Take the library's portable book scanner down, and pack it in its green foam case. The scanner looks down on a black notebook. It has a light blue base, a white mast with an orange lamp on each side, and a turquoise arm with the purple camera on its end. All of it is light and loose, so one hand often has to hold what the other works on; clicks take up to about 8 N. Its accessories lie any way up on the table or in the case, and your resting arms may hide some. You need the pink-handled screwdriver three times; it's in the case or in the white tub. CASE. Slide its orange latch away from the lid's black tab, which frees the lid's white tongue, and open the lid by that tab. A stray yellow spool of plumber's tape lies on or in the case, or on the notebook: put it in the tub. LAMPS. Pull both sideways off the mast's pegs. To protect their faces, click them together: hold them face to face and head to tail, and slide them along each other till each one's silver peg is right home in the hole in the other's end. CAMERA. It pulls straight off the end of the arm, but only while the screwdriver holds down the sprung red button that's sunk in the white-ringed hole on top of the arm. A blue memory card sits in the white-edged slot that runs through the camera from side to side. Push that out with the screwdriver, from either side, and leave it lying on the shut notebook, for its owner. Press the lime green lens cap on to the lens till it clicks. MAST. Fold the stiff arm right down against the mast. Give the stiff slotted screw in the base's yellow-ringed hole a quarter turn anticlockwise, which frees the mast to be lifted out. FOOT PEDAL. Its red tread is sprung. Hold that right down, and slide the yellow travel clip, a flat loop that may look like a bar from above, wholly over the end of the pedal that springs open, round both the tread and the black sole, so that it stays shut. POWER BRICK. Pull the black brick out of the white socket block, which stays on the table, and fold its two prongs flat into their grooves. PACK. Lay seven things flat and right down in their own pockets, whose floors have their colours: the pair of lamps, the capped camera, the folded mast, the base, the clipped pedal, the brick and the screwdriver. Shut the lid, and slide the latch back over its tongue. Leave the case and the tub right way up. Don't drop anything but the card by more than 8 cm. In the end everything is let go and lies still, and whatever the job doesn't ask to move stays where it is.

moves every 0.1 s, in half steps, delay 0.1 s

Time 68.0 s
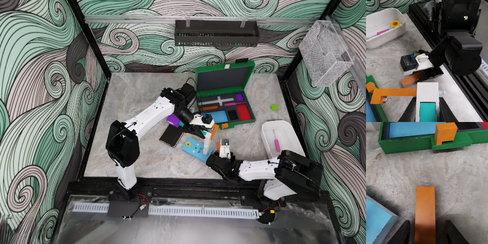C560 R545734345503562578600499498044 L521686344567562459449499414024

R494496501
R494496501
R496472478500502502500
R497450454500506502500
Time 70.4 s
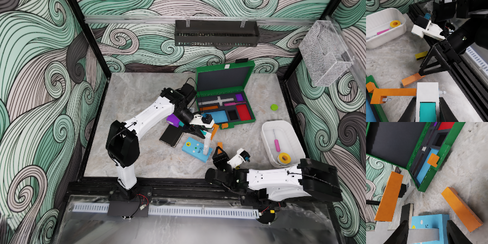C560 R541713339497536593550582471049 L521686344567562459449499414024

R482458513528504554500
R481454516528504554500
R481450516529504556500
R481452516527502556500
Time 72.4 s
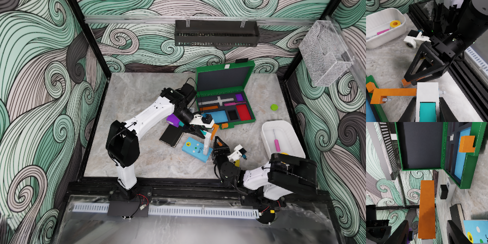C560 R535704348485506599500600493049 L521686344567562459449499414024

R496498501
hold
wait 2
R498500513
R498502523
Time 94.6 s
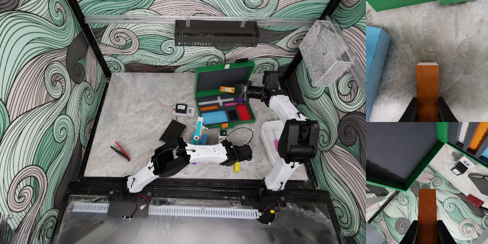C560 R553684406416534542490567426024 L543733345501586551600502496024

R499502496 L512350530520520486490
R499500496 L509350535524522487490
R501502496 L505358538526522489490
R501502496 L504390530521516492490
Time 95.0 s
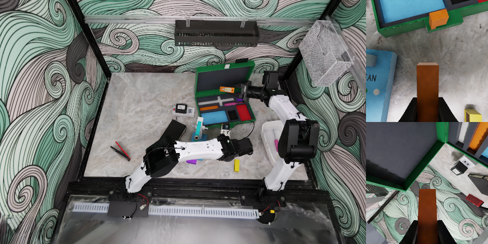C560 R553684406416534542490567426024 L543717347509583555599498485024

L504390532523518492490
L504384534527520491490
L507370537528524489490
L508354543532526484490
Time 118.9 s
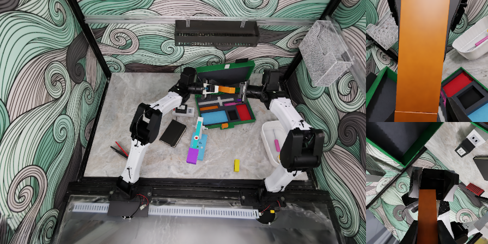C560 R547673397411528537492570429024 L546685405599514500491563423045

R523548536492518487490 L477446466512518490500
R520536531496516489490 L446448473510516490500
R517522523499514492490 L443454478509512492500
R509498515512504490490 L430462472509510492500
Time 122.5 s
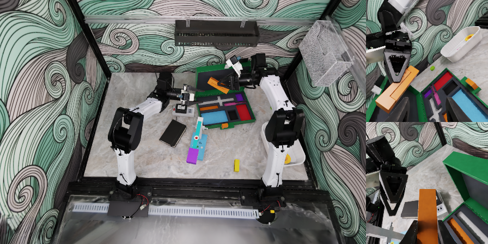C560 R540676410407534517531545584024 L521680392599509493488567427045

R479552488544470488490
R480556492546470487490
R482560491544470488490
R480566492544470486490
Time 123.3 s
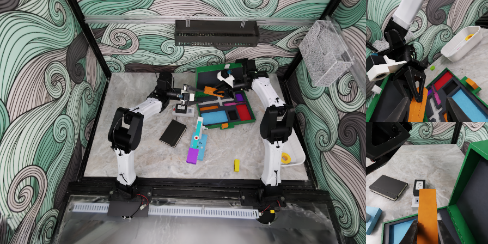C560 R536693411410541511510496599024 L521680392599509493488567427045

R482598491542472486490
R482598493540474486490
R483590495536476487490
R484576493531478490490
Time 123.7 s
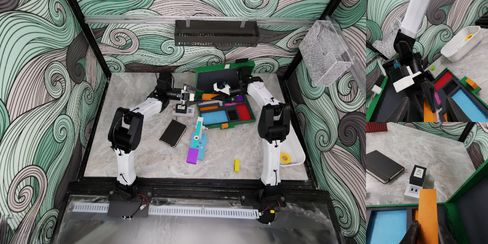C560 R535705411412546510498474596024 L521680392599509493488567427045

R486552490519482494490
R488546488510488498490
R489544486502490500490
R488544482498492500490
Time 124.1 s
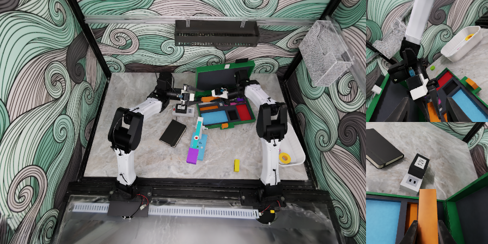C560 R534712413413548511490461592024 L521680392599509493488567427045

R488544480496494501490
R490542478494494501490
R488540480492494501490
R488536482494494501490
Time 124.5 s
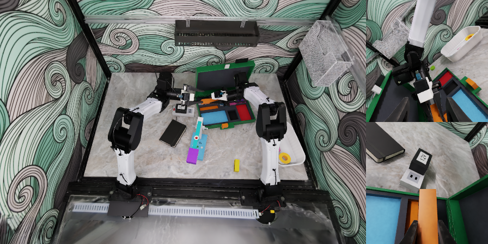C560 R534716413413548512489458590024 L521680392599509493488567427045

R488538480492494501490
R488534478492494501490
R489528476490494500490
R489524476490494500490
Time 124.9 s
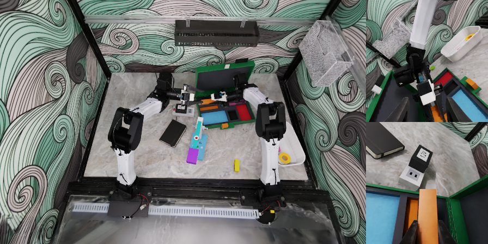C560 R534718414413548512489457589024 L521680392599509493488567427045

R489522476488496502490
R489522474488496502490
R489522474488496502490
R490518478488496502490
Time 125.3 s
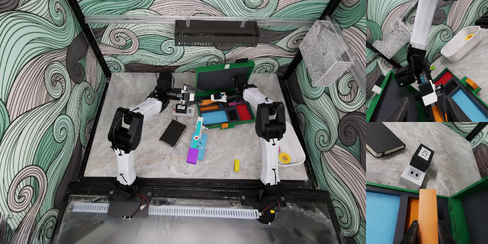C560 R534719413414549512488457590024 L521680392599509493488567427045

R493508485492496501490
R496502491494498503490
R499498494
R500494498
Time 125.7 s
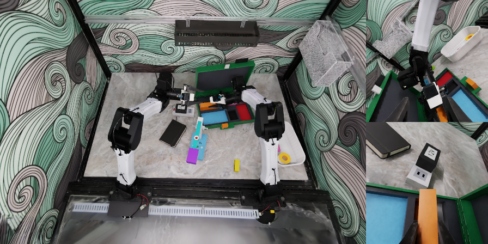C560 R533722411414550509487461591024 L521680392599509493488567427045

R500494498
R500494498
R500496498
hold
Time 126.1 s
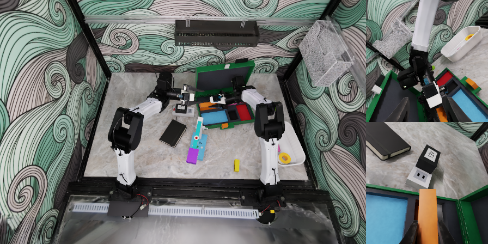C560 R533721411413549508487461591024 L521680392599509493488567427045

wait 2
R502496502
R500496502
R500500502501502496490
R500506500500502492490
R500510500500502492490
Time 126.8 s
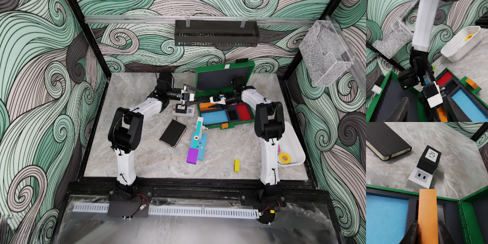C560 R533722410413548508487461591024 L521680392599509493488567427045

R500512502500502492490
R500518502500502492490
R500522502500502492490
R500522502500502492490
R499518504503502493490
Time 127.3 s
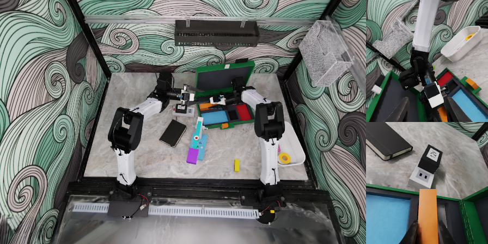C560 R533722409413549507487462592024 L521680392599509493488567427045

R499516506503502493490
R499514506503502493490
R499512506503502493490
R499512506503502493490
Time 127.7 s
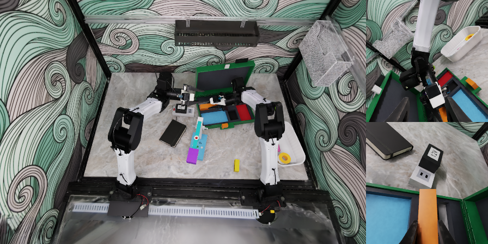C560 R533723409413549508487462591024 L521680392599509493488567427045

R499512504501502494490
R501512504
R502508502
R502506502
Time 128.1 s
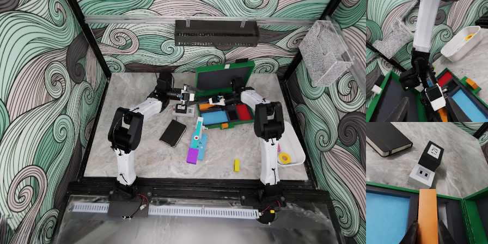C560 R532724410414551509486461591024 L521680392599509493488567427045

R502504502
hold
hold
hold
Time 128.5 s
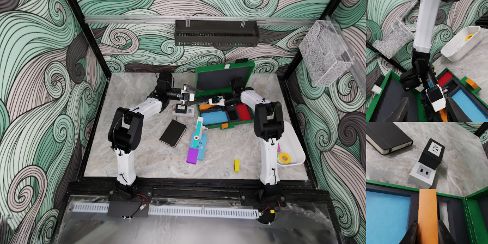C560 R533725410415551509486461591024 L521680392599509493488567427045

hold
R500496500
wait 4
R510496498
R517498495500502500490
R523498492
R524498485
R520496488
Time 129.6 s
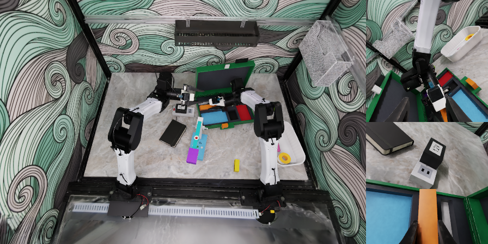C560 R533725410414551508486462592024 L521680392599509493488567427045

R518496488
R516500489
R516504489
R510506490492500491490
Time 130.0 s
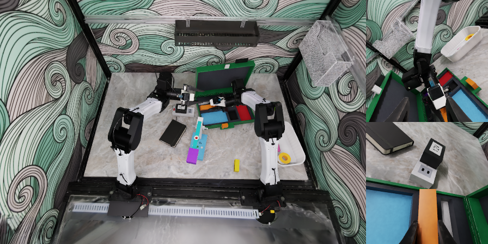C560 R533726410413549509487461591024 L521680392599509493488567427045

R507510493483500487490
R506512497475502484490
R504520497468502484490
R503526495468502482490
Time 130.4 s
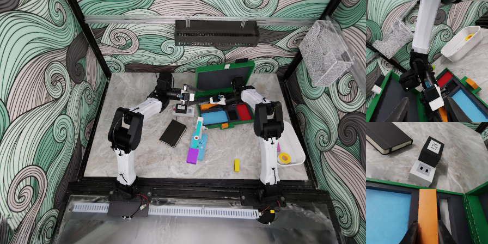C560 R534725411415553507486467593024 L521680392599509493488567427045

R499526494467504478490
R499524492469504475490
R500524490474504480490
R501522486481502487490
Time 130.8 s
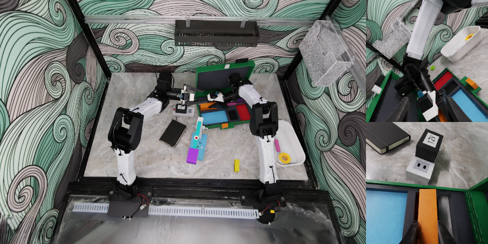C560 R533726413419559501486479597024 L521680392599509493488567427045

R505524483486502490490
R505524485488500492490
R505524485490500492490
R505524485490500492490
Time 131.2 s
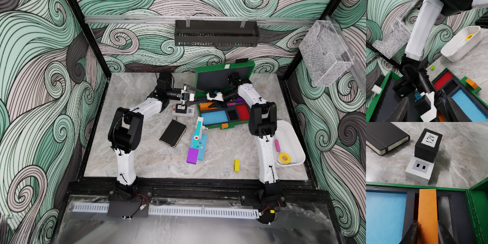C560 R533726413420560500486481597024 L521680392599509493488567427045

R504524487492500491490
R504522489492500491490
R504522489492500491490
R502520489493500493490
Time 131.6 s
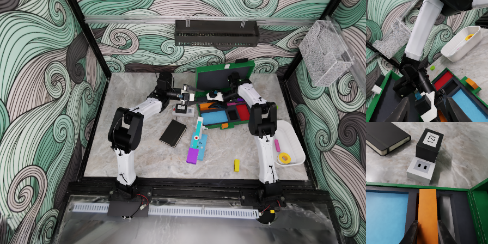C560 R533726412420561499486483597024 L521680392599509493488567427045

R503520493495500495490
R503520493495500495490
R503520495497500494490
R503518495497500494490
R503518495497500494490
R503518495497500494490
R503518495
R503518495
R503518495
R503518495
R503518495
R503518495
R505508495506500501490
R507498497516500507490
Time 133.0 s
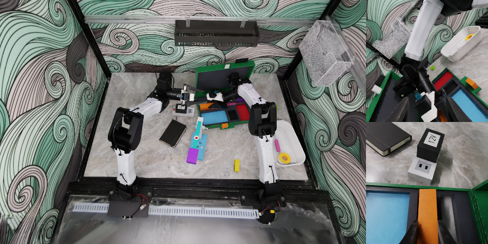C560 R533726412420561499486483598024 L521680392599509493488567427045

R507488497525498512490
R503462504534496516490
R500448502534496520490
R500438502535494524490
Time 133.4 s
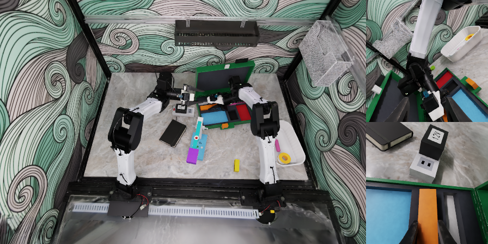C560 R533728411419559504486475596024 L521680392599509493488567427045

R500440502528494521490
R500442502522494520490
R500442502515496517490
R500440502513496518490
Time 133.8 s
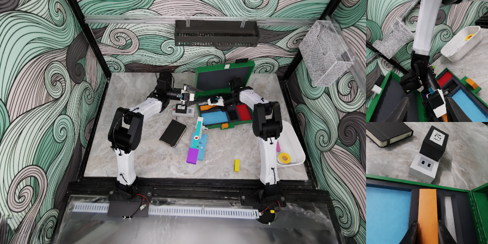C560 R533728411418557508486466593024 L521680392599509493488567427045

R500440502511496516490
R500440502511496516490
R498442500511496516490
R494442499509494517490
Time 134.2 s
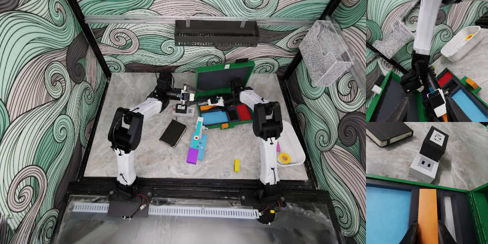C560 R533728411418557509486465593024 L521680392599509493488567427045

R494444499509494515490
R492448500507496515490
R491456504507496513490
R489468506506496511490
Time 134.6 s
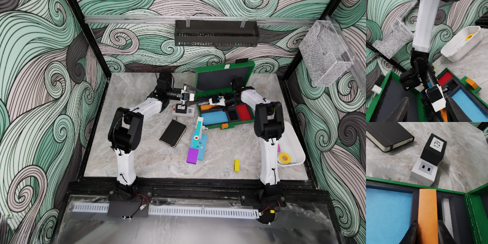C560 R534725409416554508486465592024 L521680392599509493488567427045

R494482509507498507490
R496490513509500502490
R499492514508500500490
R499494514508502499490
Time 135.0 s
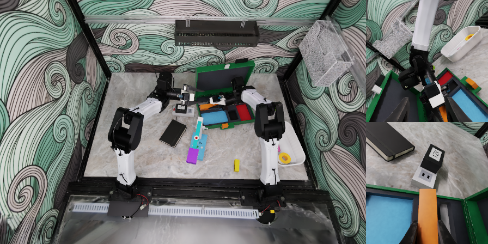C560 R533722409414551507486464592024 L521680392599509493488567427045

R500496512506502499490
R500498508
R501500506
hold
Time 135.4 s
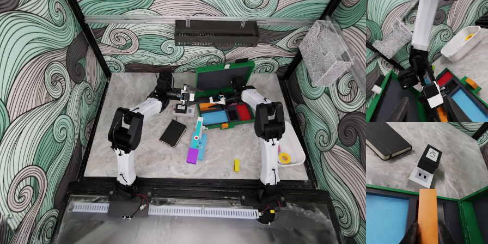C560 R533721410414550508486461591024 L521680392599509493488567427045

hold
hold
R498504498
R493506495499500496490
R495510497
